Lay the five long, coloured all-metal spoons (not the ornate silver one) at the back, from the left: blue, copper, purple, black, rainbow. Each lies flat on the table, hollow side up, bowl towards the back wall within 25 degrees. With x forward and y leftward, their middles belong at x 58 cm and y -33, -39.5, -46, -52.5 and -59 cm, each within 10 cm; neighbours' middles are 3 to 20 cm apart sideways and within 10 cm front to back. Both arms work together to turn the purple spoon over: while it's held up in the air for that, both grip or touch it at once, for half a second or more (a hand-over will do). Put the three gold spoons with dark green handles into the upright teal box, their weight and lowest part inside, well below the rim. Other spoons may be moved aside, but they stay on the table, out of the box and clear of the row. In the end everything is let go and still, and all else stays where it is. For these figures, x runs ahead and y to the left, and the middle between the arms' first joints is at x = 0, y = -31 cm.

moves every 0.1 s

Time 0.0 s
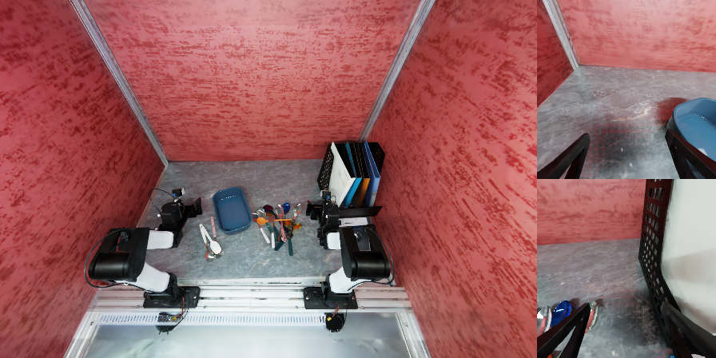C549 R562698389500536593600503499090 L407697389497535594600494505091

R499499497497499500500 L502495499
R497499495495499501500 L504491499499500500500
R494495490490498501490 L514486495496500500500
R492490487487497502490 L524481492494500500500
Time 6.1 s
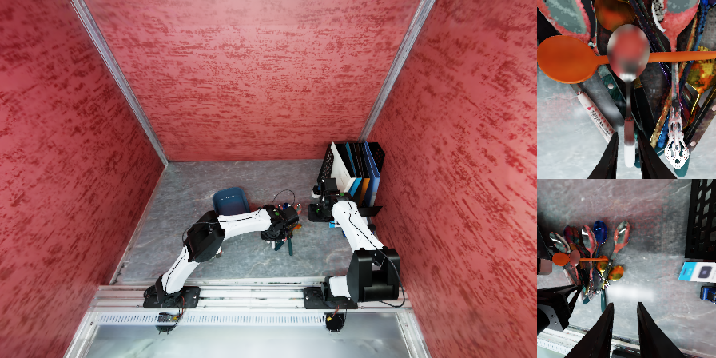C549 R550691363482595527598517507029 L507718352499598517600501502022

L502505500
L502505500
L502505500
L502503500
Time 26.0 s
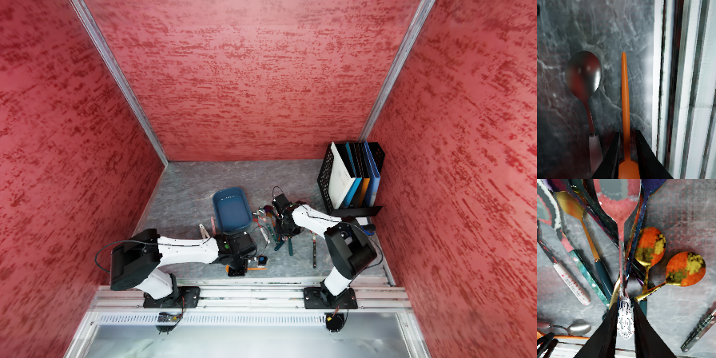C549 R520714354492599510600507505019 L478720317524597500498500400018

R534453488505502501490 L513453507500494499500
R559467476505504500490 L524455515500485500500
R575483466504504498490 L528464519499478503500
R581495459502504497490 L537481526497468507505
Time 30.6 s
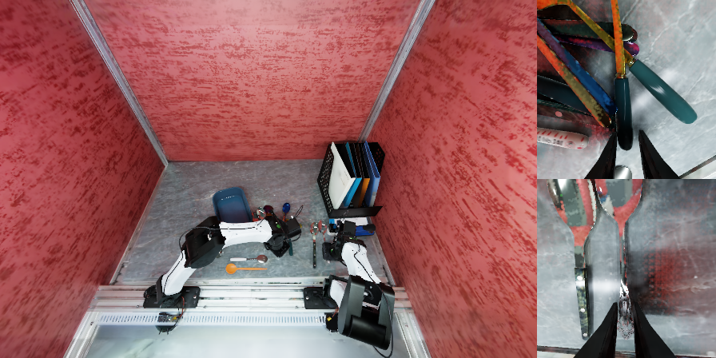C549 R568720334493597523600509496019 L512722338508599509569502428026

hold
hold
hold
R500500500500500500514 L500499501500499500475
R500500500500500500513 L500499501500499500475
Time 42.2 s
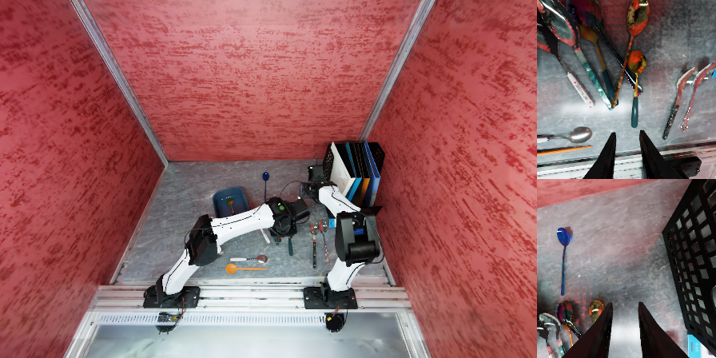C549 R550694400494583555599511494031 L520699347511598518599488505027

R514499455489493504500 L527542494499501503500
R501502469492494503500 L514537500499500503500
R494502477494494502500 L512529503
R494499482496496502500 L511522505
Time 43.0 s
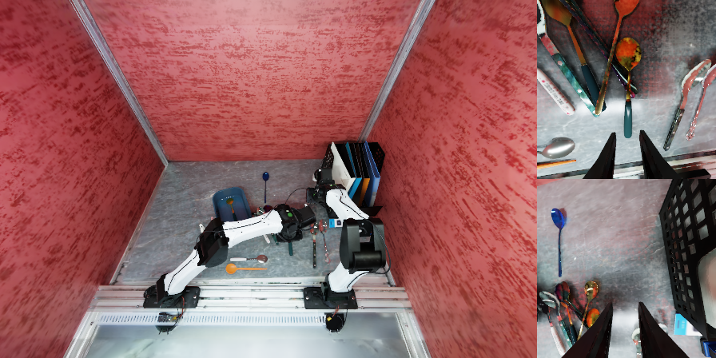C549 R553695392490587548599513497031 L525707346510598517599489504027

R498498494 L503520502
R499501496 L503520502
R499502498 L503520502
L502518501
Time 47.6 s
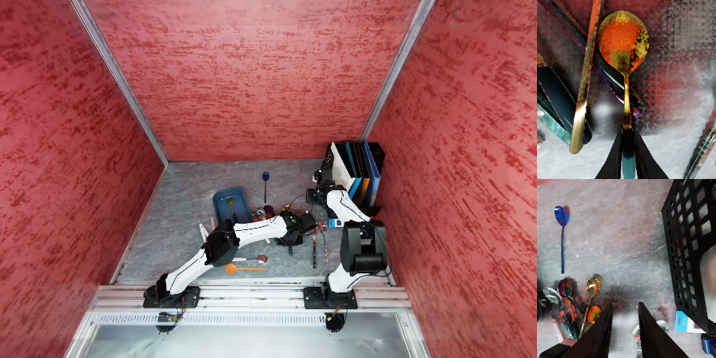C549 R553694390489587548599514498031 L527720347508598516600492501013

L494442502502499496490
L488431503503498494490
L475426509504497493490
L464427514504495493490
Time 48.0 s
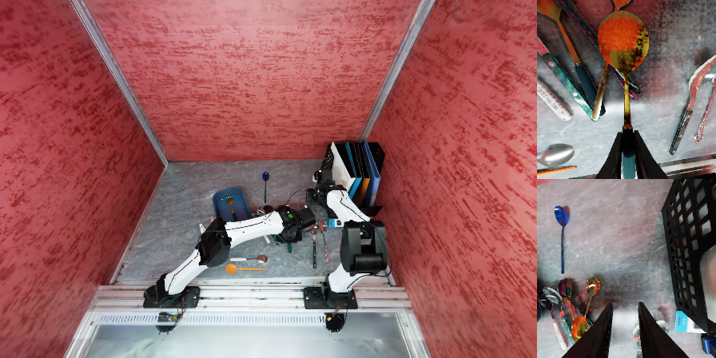C549 R553694390489587548599514498031 L523707346510598516599490501013

R494502495498501499500 L441447525503492496490
R487505490497503499500 L429466533502490498490
R472511476494507498495 L421481536502489499490
R462518464491511497495 L425483538503490498490
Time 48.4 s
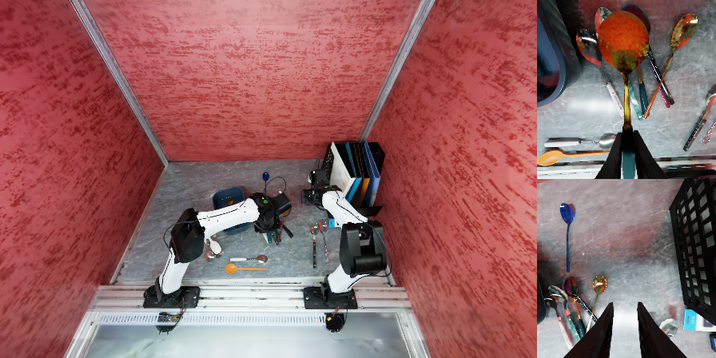C549 R545694388490588547599513498028 L498701354505599515599493514013

R454526451487515495495 L429481537504491496490
R453531446485519494500 L431478538505492496490
R460534448485522493500 L430479537505493496490
R469536452486523493500 L429482537505493497490
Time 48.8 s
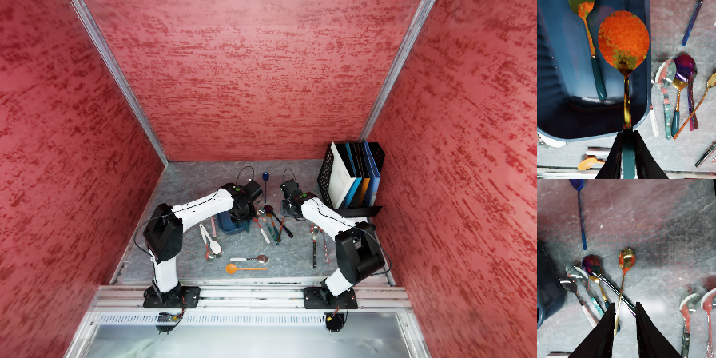C549 R524699373495592540599510490025 L472700365503599515596493526013

R485539462487521492500 L435487532504494498490
R495538471489519492500 L443491528504496498490
R505532481492515493500 L465494520504499498490
R508527486494511493500 L481495513505501498490
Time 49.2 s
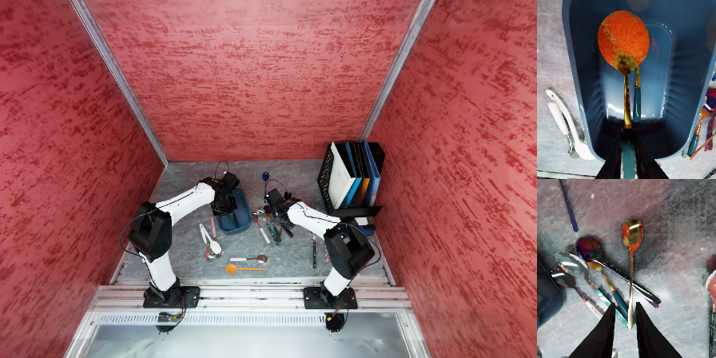C549 R517706367501594533597507478025 L454701372501599514594494534013

R511524489495508493500 L495491509506502498490
R512523491495505493500 L500488507506502498490
R512521492495504494500 L502485507506502497490
R512518493496503494500 L502485506505501497490
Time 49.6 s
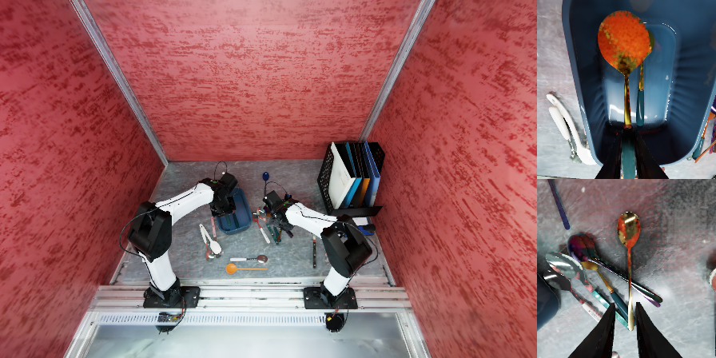C549 R517708365503595532596506473025 L453703373501599514594494533013

R511516493496502494500 L501485505505501498490
R511516493496502494500 L501485505505500498490
R511516493496502494500 L500486504504500498490
R511516493496502494500 L500490503503500499490
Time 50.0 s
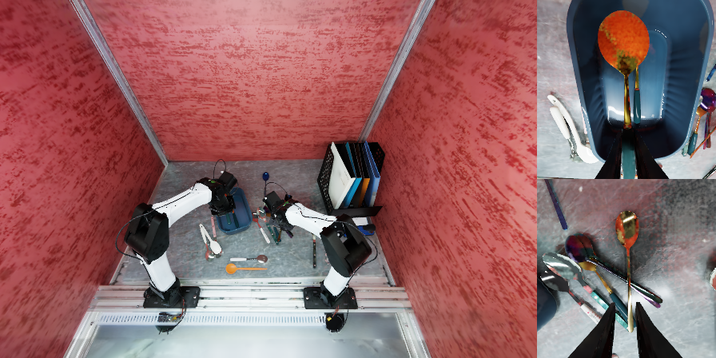C549 R518709365505595531596504472025 L453700373503598517594491532013

R510513493496501495500 L499495503
R507507496497501497500 L499498503
R504502498 L499499502
R503501498 L499499502
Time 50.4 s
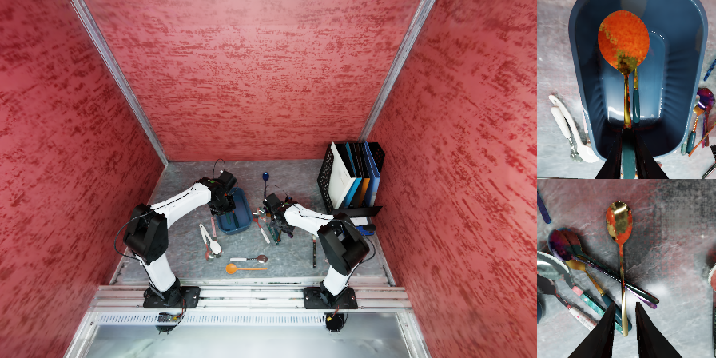C549 R519712364508595529596501471025 L453699373503598518595491531013

R503501499 L500499502
R502501499 L500499502
L500499502
hold
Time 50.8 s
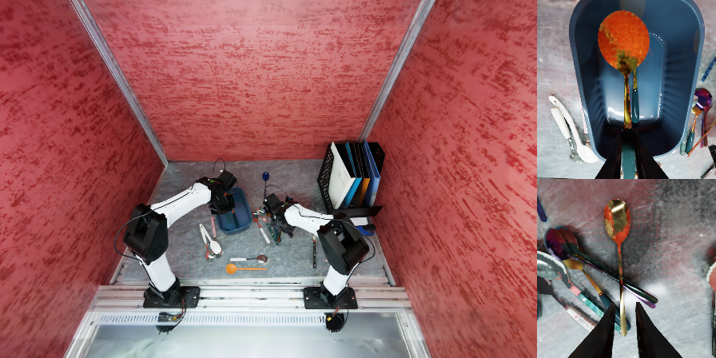C549 R520712364508595529596500471025 L453699374504598518594491531013

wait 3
R497505499 L500509500
R495511498500498500500 L500517500
R494515498 L500527499
R493515498 L498537497
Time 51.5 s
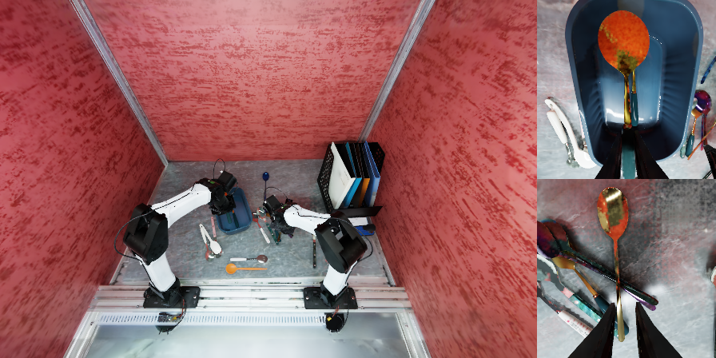C549 R520716362510596527596498471025 L453701374504598520594490531013

R492511501 L498542496
R492508503503499502500 L499543498
R493506504503499502500 L500540499
R494506504 L500537499
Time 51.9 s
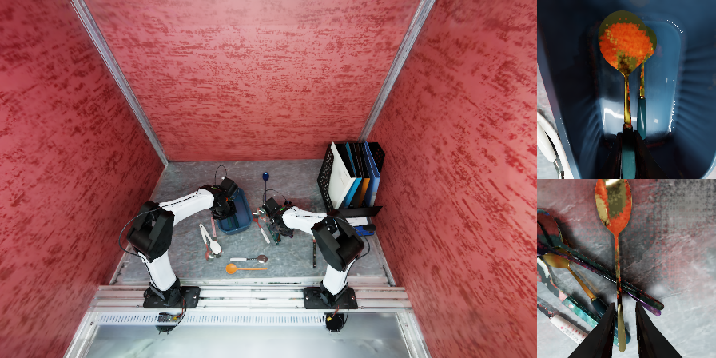C549 R519719362509596527596498472025 L453711374504598519594490531013

R495504503 L500531499
R495504503 L500527498
R496502502 L499523498
R496501502 L498522496
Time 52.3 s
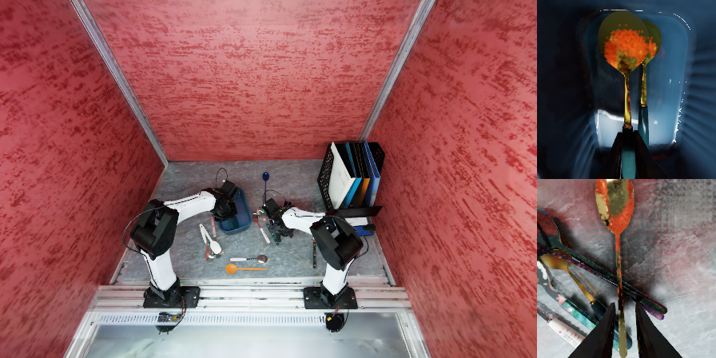C549 R519720363509596527596499472025 L454715375505598520594489531013

R496500502 L498521495
R496500502 L497520494497500502490
R496500502 L497518493497500502490
R497500501 L496517492497500502490
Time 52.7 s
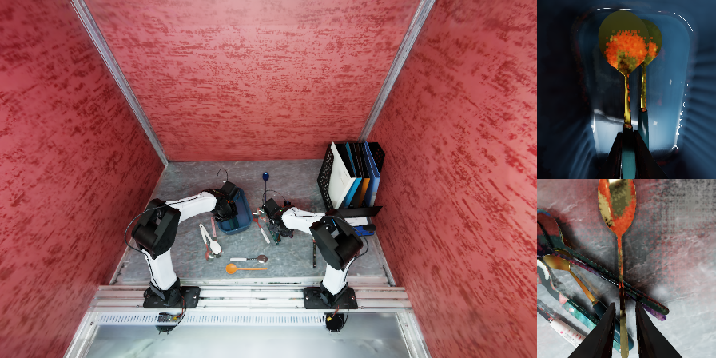C549 R518720363508596528596500472025 L454717376505598521594489531013

L496516492496500502490
L496515491496500502490
L496515492496500502490
L496514492496500502490
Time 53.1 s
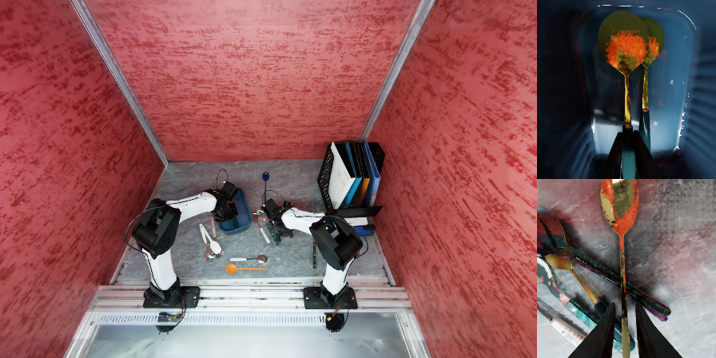C549 R518720363508595529596500473025 L454718375504598520594489531013

L497513492497500502490
L498508494
L500504496
L501503496
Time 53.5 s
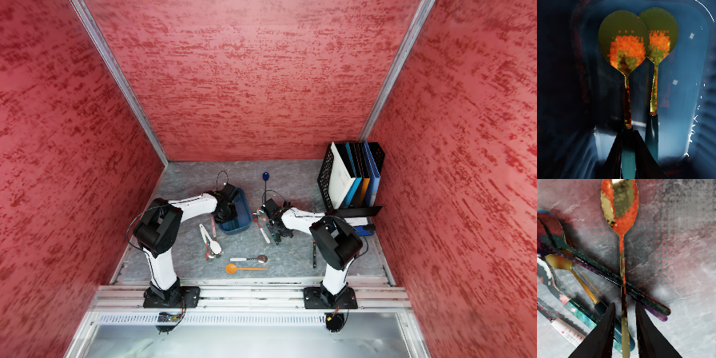C549 R518720363508595529596500473025 L453720375503598520594491532013

L501502496
L501502496
L502502497
L502502497
L501501497
L501501497
L500501498
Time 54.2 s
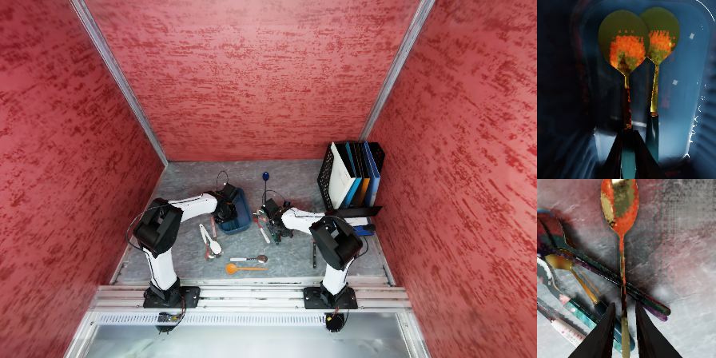C549 R518720363508595529596500473025 L453720375503598520594491532013

L500501498
L499501498
hold
hold
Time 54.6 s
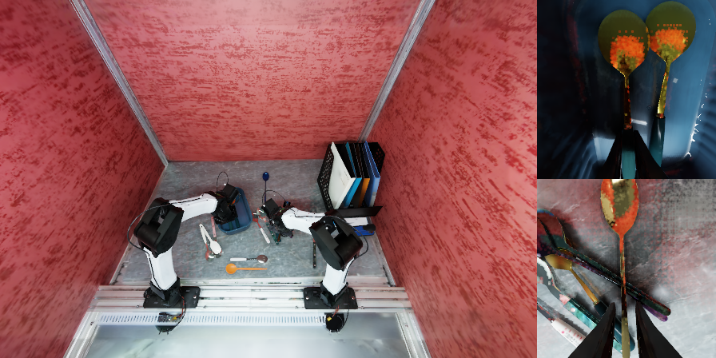C549 R518720363508595529596500473025 L453721374504598518594491531013

L499498501
L499498501
L499498501
L499498501
R500500500500500500476 L499498501500499500514
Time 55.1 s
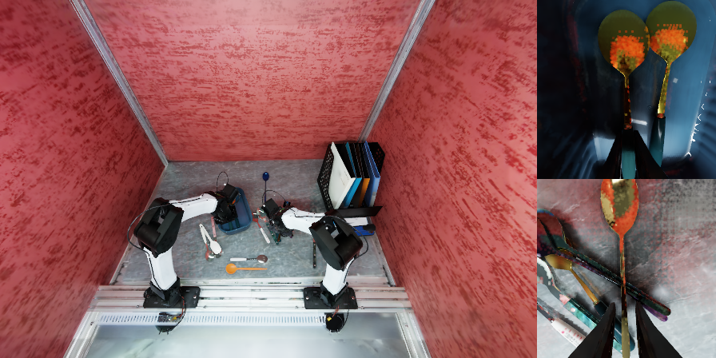C549 R518720363508595529596500473017 L453721374504598518594491532014

R500500500500500500476 L499498501500499500513
R500499500500500500492 L499498501500500500511
R500499500500500500495 L500498502
R500491500500500500495 L500498502
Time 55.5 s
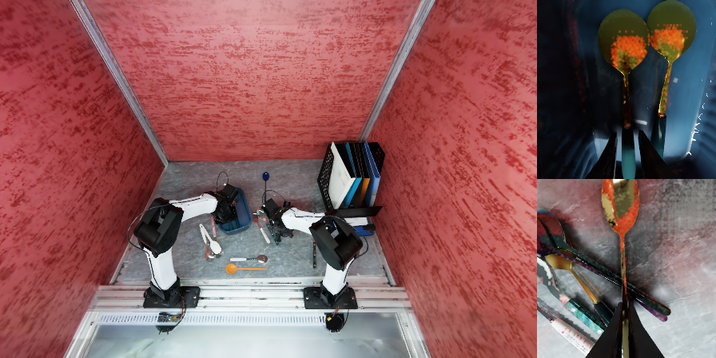C549 R518720363508595529596500473006 L453721374504598518594491532025

R500483500500500500495 L500498501
R500469502 L500498502
R498456505 L500498502
R495448521503498502495 L500498501
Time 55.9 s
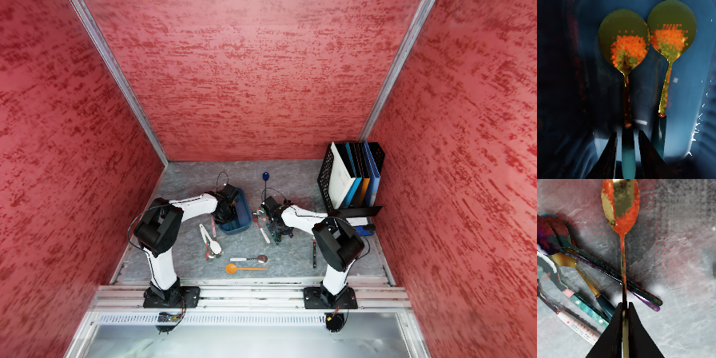C549 R518714363510596527596498473006 L453721374503598518594491532025

R496447532503496502495 L501498501
R496461554503492501495 L501498502
R499476569502490499495 L501498502
R497495581500487498495 L501498503
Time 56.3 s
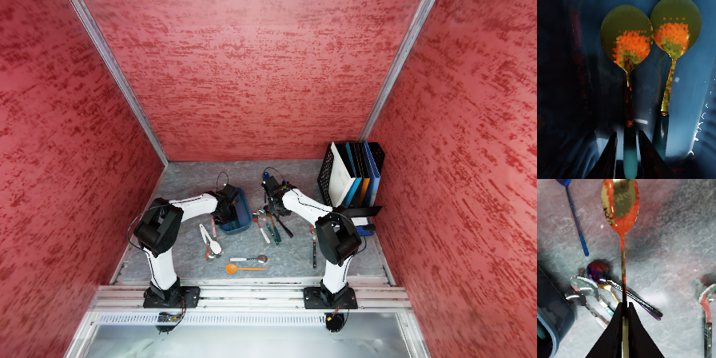C549 R516701382507594534597501477006 L453721373503599517595492532025

R494503584500484498495 L502498504
R491504584501483499495 L502498504
R490503583502483500495 L502498504
R491512568502484500495 L502498504
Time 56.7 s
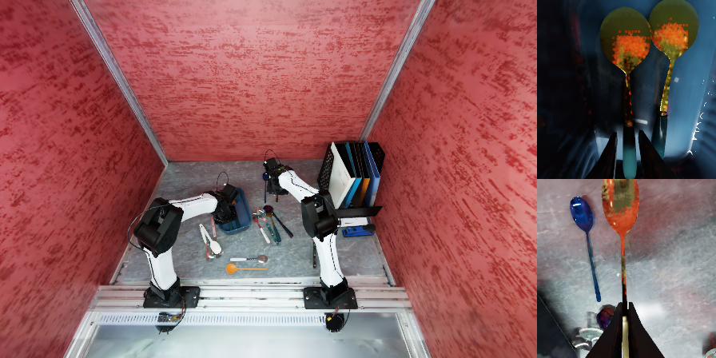C549 R514704411504593537599500488006 L453720373503598517594492532025

R494522554501486500495 L501499503
R496532532499489500495 L501499502
R496535523499492501495
R496528516500494502495
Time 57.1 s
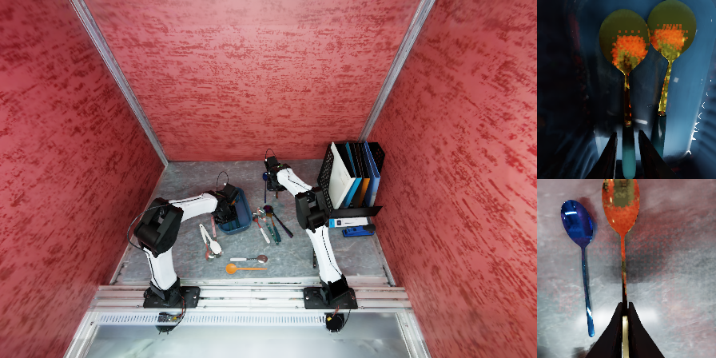C549 R513716419504594534600497497006 L453720374503598517594491532025

R495519516503496504495
R495510516505497504495 L500490500
R496507515505498504495 L500480500
R497508511503498504495 L504458501501499499500
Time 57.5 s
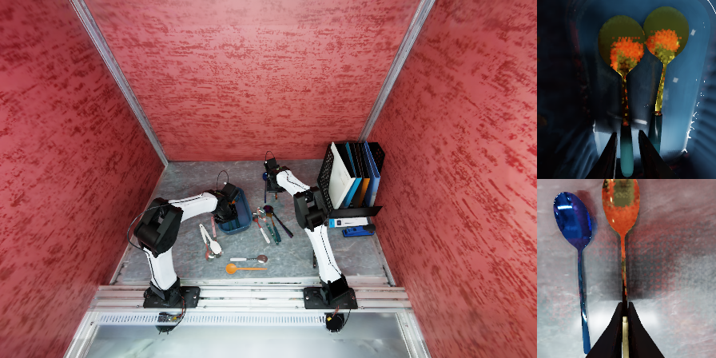C549 R513719421503593536600497499006 L453719374503598518594491532025

R498509509502499503495 L507439500
R499509507501499503516 L524437500502496496500
R499508506501499503516 L539445497502493493500
R500508506500499503513 L559471493500490491496
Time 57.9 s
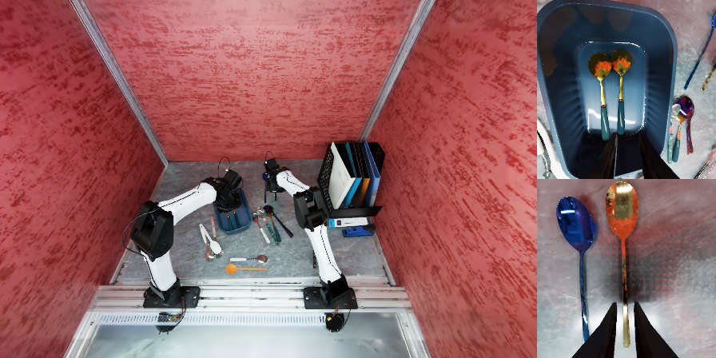C549 R512719422502593537600498499021 L463699379509596525593482534024

R500507505 L572490492498487488500
R500498505 L581505496498484487495
R500489505 L584513501498482485500
R500473503 L581519504500482485500
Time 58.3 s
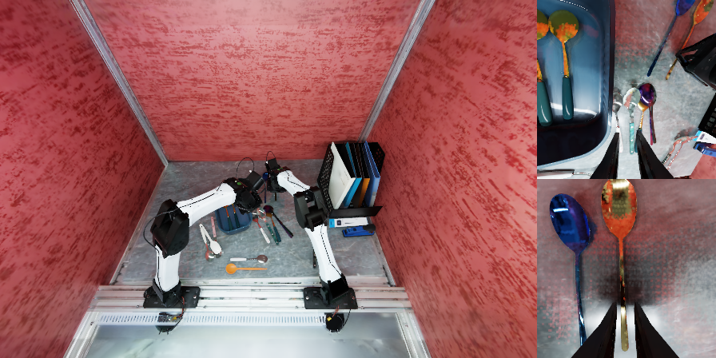C549 R513719423501593536600499499021 L488698378518595527586472543019

R500461502 L576522508502482484500
R505457495 L555527508502485488500
R511454489501499502500 L538531507502488491500
R524452478502499503500 L521527506501492494500
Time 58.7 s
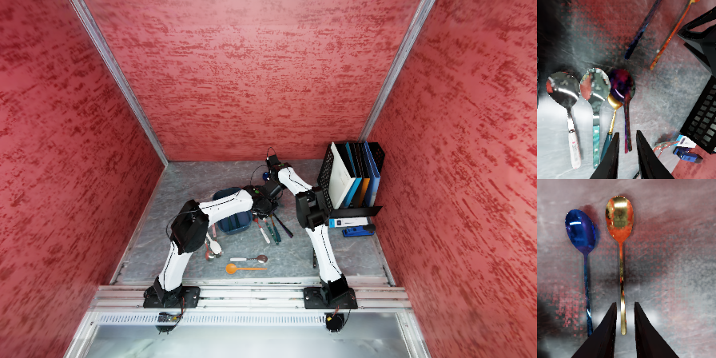C549 R513715422501594535600499499021 L504705378524592530577463551019

R534446471505500504500 L513522505502494496500
R544447465508500506500 L506519503501496498500
R548452465512500508500 L502520500
R554460461513499509507 L500520498
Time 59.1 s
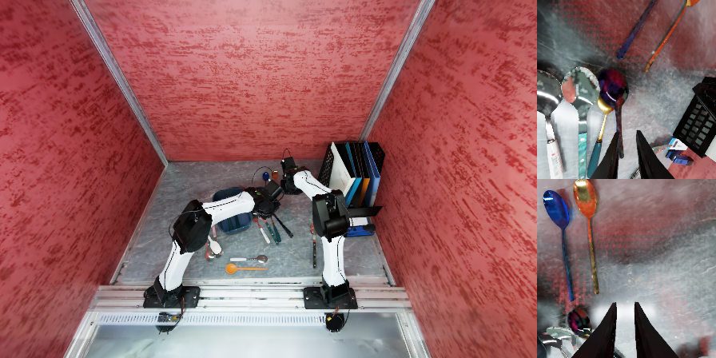C549 R529705408500594534600501497021 L508707380528590533573458554019

R556464460514498510507 L499518497
R549466467514497509505 L499517496
R540467473514496508500 L498516496
R522471485513495507500 L498517496498500503500
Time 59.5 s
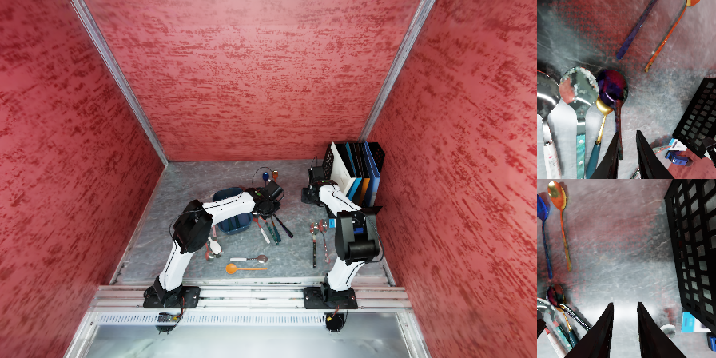C549 R552699392495591541599509492029 L508708381528590534573457554019

R511478490510494505500 L498516496498500503500
R500482498508494504500 L498515496
R497485501506495503500 L498509497
R495486503506496502500 L499503499
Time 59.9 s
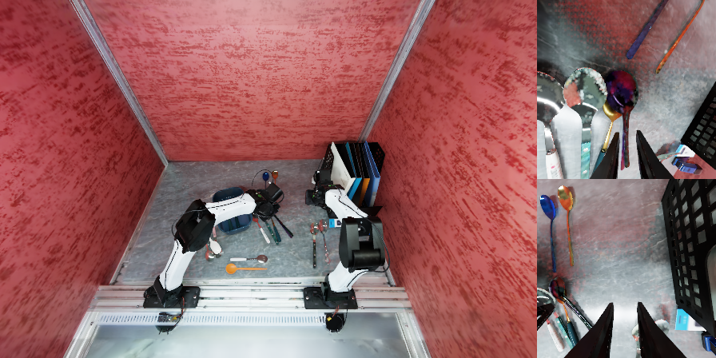C549 R553698390491590543599512497029 L507712380525591532573460555019

R496486503505498502500 L501498500
R497486502505498502500 L501498500
R497486502505499502500 L501498500
R498487502505499502500 L501498500
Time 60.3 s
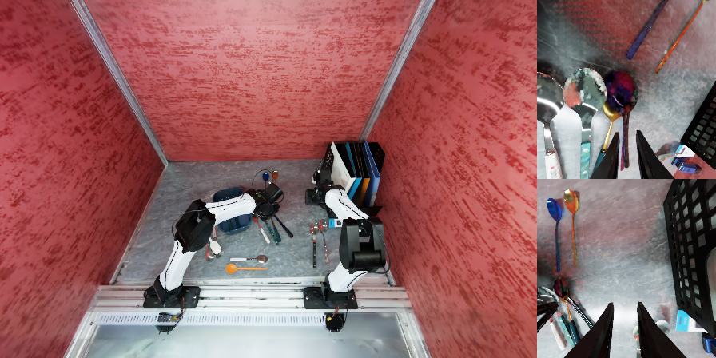C549 R553696390490589545599512498029 L507712380525591532573460555019

R499491502503499501500 L501498500
R500496501
hold
hold
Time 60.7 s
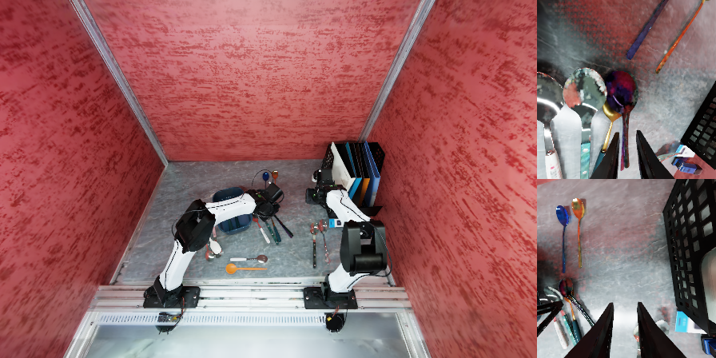C549 R552694390488587548599514499029 L507712380525591532573460555019

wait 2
L503503499
L506506497
L507510497501500499500
L508513497
L505515498
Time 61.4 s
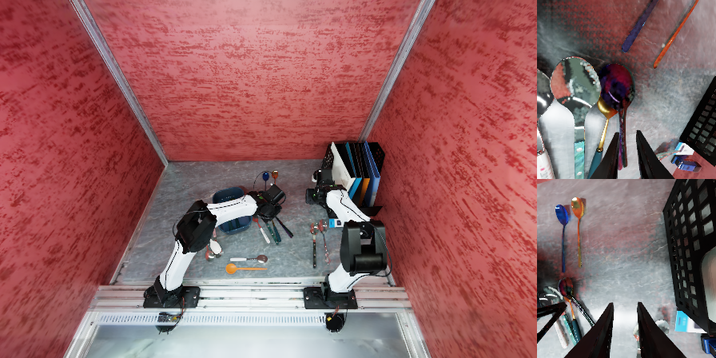C549 R552694390488587547599514499029 L509713379527590533573458554019

L502517499
L500516500
L500514500
L500512500
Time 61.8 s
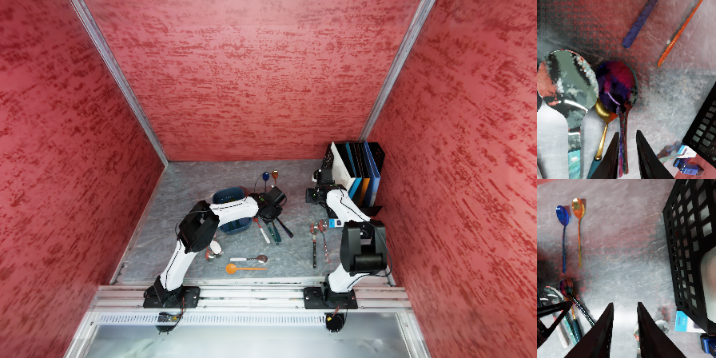C549 R552693390488587547599514499029 L510716379527590533573458554019

L499512500
R500502500 L499511499
L498511499
L498511499
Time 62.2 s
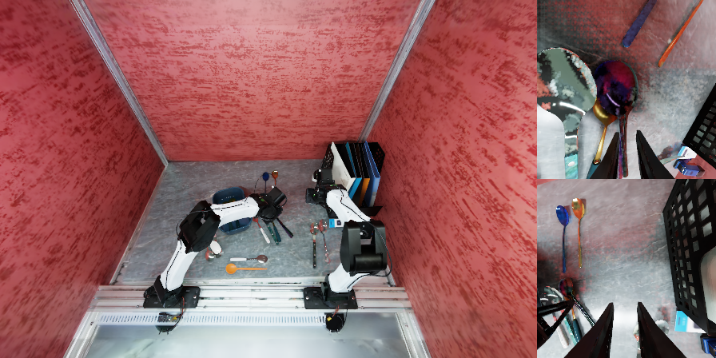C549 R552694390488587547599514499029 L511716379527590534573458554019

L498511499
L498511499
L498510499
L498509499
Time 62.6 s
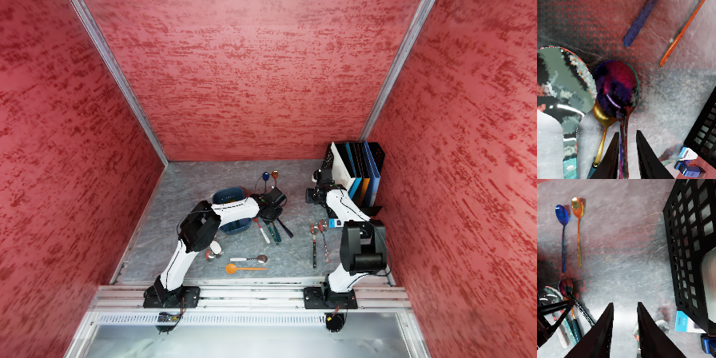C549 R552694390488587547599514499029 L511717379527590534573458554019

L497508499
L497508499
L498507498
L498505499
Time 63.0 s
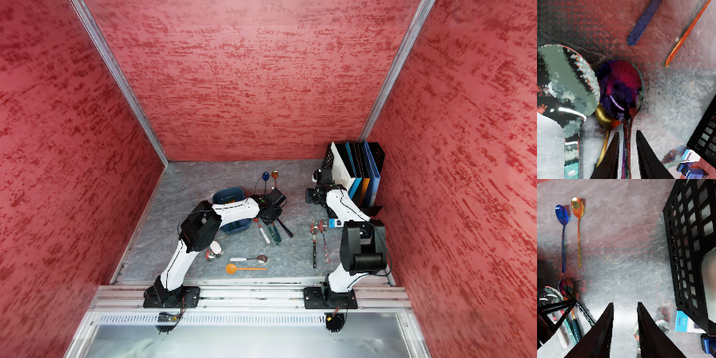C549 R552694390488587547599514499029 L510719379526591533573459554019

L499502500
hold
hold
hold
L500499500500500500481
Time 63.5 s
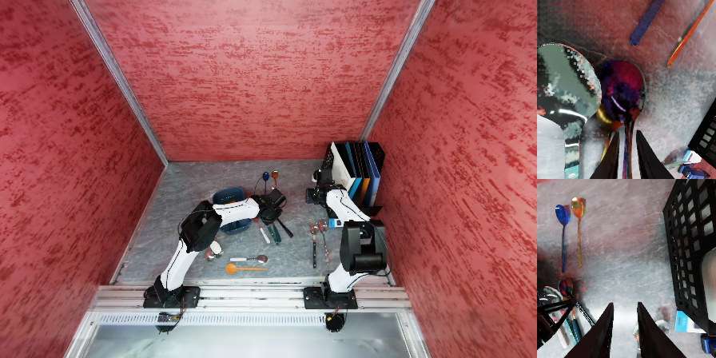C549 R552694390488587547599514499029 L510719379526591533573459555012

L500499500500500500481
L500499500500500500495
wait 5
L500491500
L500484500
R493498500500500506500 L500470500
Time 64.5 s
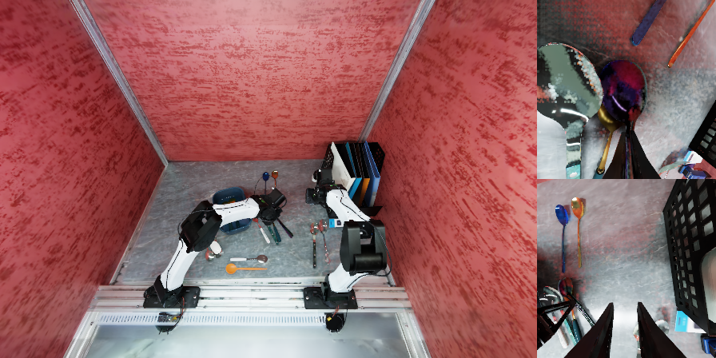C549 R552694390488587547599514499029 L510719379525591532574460555005

R487496500500499512500 L501456501501501498497
R473491501499498525500 L502443505503503493497
R462487502498497535500 L501434508505505489497
R454483502498497543500 L501430512508510479497
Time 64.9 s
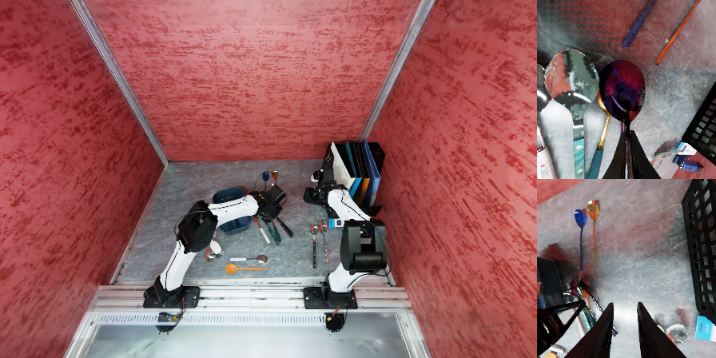C549 R546693390470584545594533500029 L510711378528591532574458553005

R448479503498496547500 L499432518511514472497
R445476502499495549500 L496443523513518465497
R445477500498494550500 L501449527515521460497
R448479498497494549500 L508448527518524457497
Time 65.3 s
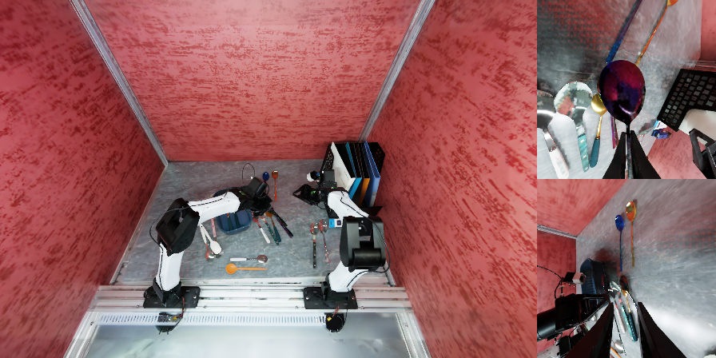C549 R532689391437564544571570500029 L504704384554578531564438545005

R452476499497494547500 L514441526521526454497
R458474500499494541500 L516432525524527452497
R462472501501494536500 L515427523526527451497
R466472500502494531505 L511431519525527454497
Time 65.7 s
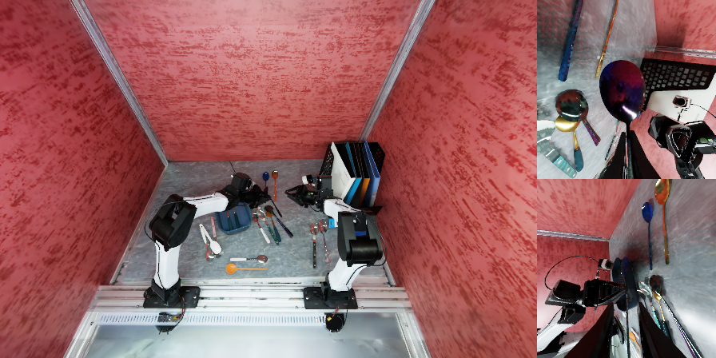C549 R522686392417538542540591496030 L504694393584546528539412526005

R470474499502494528505 L507444514523526458497
R474475499502495526500 L504454508519524463497
R476476498503495524500 L501454505518522466497
R478477497503495521500 L500451502518519471497
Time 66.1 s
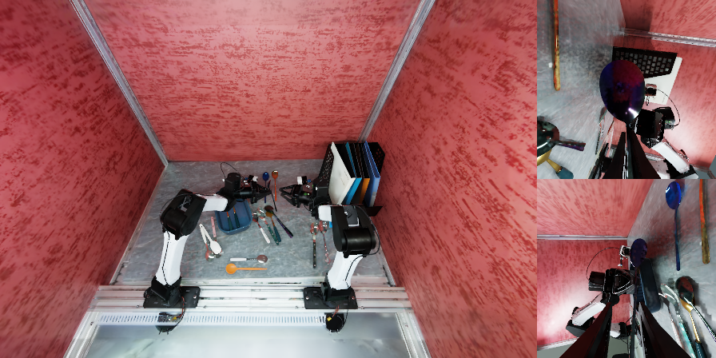C549 R515683393410518540517598495033 L505691399598514517512402515005

R480476496504495519500 L499447502519516474497
R485478496504496516500 L497450499518513480497
R488482494504497512500 L496458498516510485497
R492486493503497508500 L495468497513507490497
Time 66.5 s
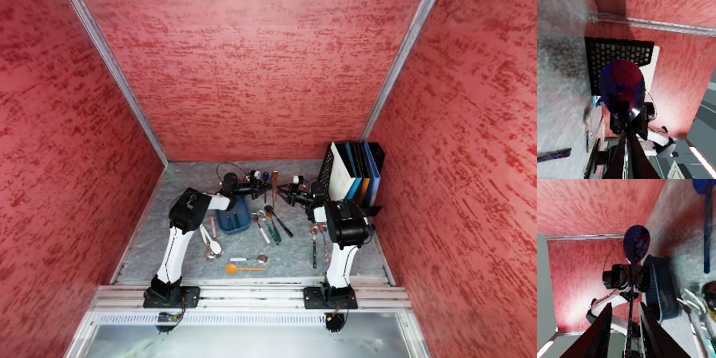C549 R511680394408504538503600497033 L506684400600496508495400506005

R495490493502498505500 L495475498511505493497
R497493495502498503500 L495480499509503495497
R497498495 L495483500508502497497
R497500495 L495485501508502497497
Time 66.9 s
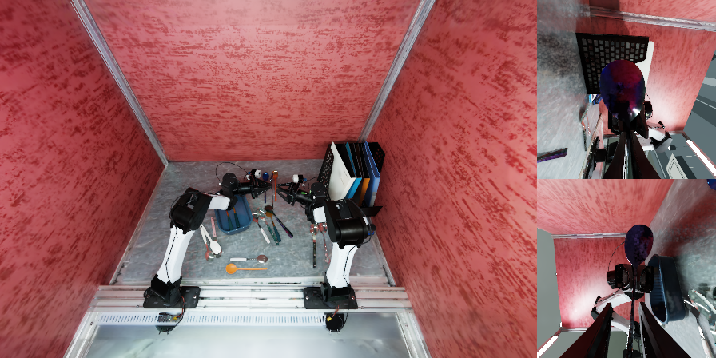C549 R511677394408501538501600499033 L506682399600493505493400505005

R497501495 L495486501508502497497
R497501495 L496487501507501498497
R498501497 L497492500505501499497
R499501498 L499497499
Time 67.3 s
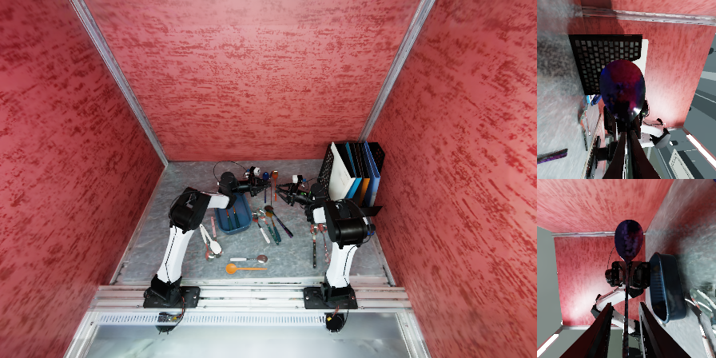C549 R510677393407500537500600499033 L505679399600491504491400500005

L500497499
L500497500
L500498500
hold
